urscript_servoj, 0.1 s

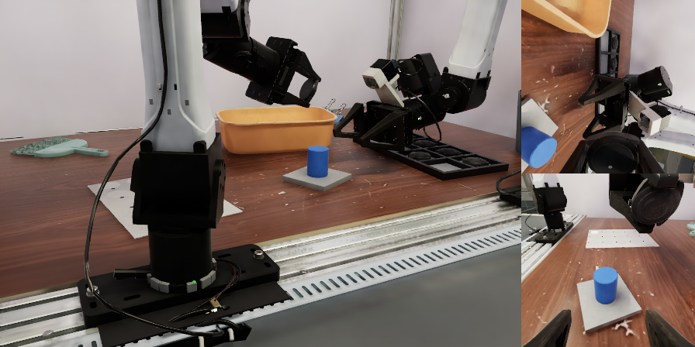R joints 17 105 23 51 -74 -30, 226 -68 68, -5 98 -18, 100 5 1, 66. L joints -31 85 46 2 44 -59, 260 7 148, 12 -89 -44, 2 -44 90, 40. Camera -429 419 266, 86 -41 -32, -43 -90 0
servoj([0.2950, 1.8358, 0.3966, 0.8853, -1.2845, -0.5319]) # right
rq_move(74) # right
servoj([-0.5453, 1.4860, 0.7986, 0.0277, 0.7639, -1.0302]) # left
rq_move(146) # left

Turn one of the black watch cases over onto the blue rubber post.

servoj([0.2847, 1.8620, 0.4101, 0.8708, -1.3256, -0.5340]) # right
rq_move(73) # right
servoj([-0.6354, 1.4658, 0.9285, -0.3374, 0.5176, -0.9266]) # left
rq_move(157) # left
